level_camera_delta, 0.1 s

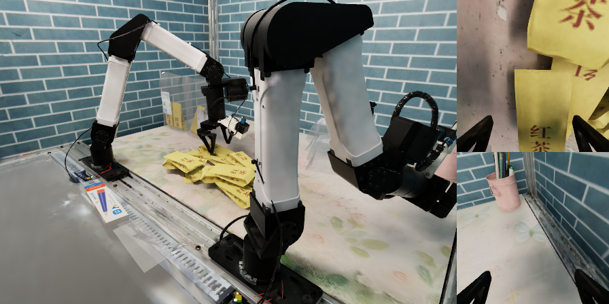R 412 281 489, 80 37 48, 48 10 -87, 92. L -29 326 843, 8 100 0, -59 5 -80, 90. Camera 377, 0 39 92, 100 0 0

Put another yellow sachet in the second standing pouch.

R500500500500500500500 L491508498499501508501
